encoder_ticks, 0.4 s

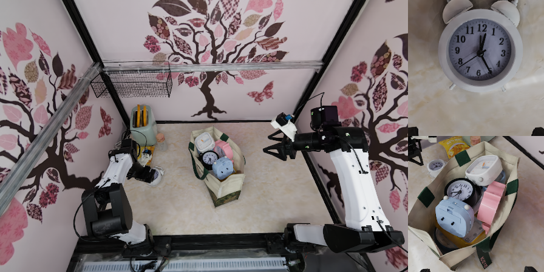R joints -1 76 98 -79 -47 -44, 267 -187 379, 38 73 -57, 86 -51 -7, 70. L joints 13 88 62 -57 3 28, 281 354 106, 12 -3 -99, -28 -96 -1, 85. Camera -116 60 891, 64 -1 -77, -2 -100 -1
2033,2915,3160,1144,1514,1543,70,2194,3054,2755,1394,2088,2365,85

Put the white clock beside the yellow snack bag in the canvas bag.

2033,2915,3160,1144,1514,1543,70,2194,3042,2753,1393,2101,2363,86
